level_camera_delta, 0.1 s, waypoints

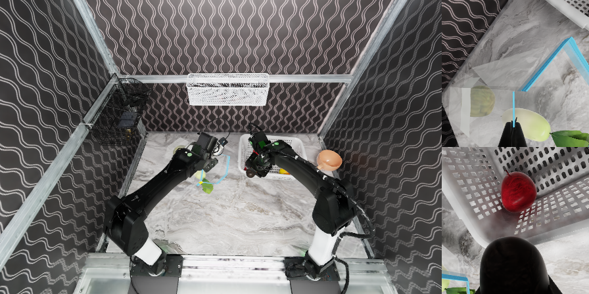R 137 732 465, -20 94 27, 78 32 -55, 41. L -68 656 489, 8 74 66, 66 46 -60, 1. Camera 884, -1 77 64, 100 1 0

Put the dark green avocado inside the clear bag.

R433463505534518528494 L499500500500500499499
